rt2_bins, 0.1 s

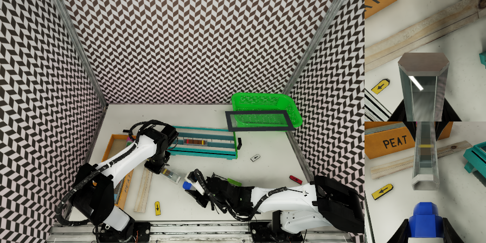R 150 40 112, 44 72 -54, 86 -50 3, 37. L 230 181 128, 7 9 -99, 87 -50 1, 37. Camera -129 80 883, 63 -1 -77, -1 -100 1

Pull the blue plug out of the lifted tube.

0 128 128 128 128 128 128 185 128 128 128 128 128 128 187
